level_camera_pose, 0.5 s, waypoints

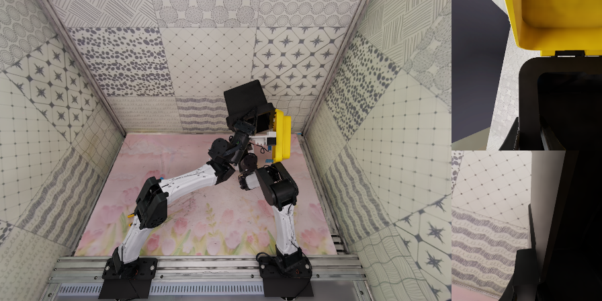R 60 652 644, -16 -36 92, 96 -29 5, 17. L 101 426 526, 44 -55 71, 19 83 52, 19. Camera 884, 0 77 63, 100 0 0
R515663411484464592596471505017 L525606382544445571519583552019

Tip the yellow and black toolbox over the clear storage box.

R512672415486480597589455504000 L513611386538440570538579547000
